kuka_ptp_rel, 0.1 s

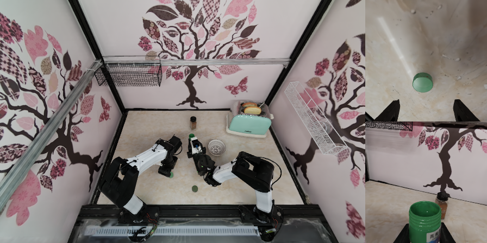R joints 58 114 44 75 43 -10, 342 27 174, 97 25 6, 24 -96 11, 33. L joints -32 90 57 -57 2 -103, 212 161 62, -1 -1 -100, 94 -34 -1, 64. Camera -124 72 885, 65 1 -76, 0 -100 -2

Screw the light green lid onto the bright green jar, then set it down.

R: PTP_REL {A1 -0.01, A2 0.14, A3 0.04, A4 0.17, A5 -0.14, A6 -0.12}
R: GRIP(27.0)
L: PTP_REL {A1 0.05, A2 -0.09, A3 -0.09, A4 0.12, A5 -0.02, A6 0.18}
L: GRIP(64.5)
